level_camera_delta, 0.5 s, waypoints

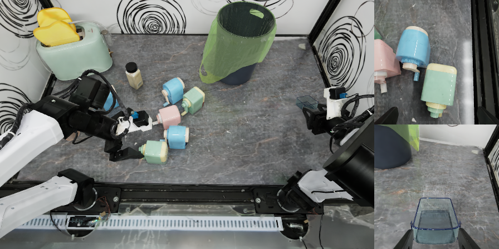R 422 617 408, -19 42 89, 98 -3 22, 53. L -137 580 273, 65 76 3, 6 -1 -100, 92. Camera 703, 0 87 49, 100 0 0

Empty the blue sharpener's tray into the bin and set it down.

R495504498498500503496 L500500500500500500501
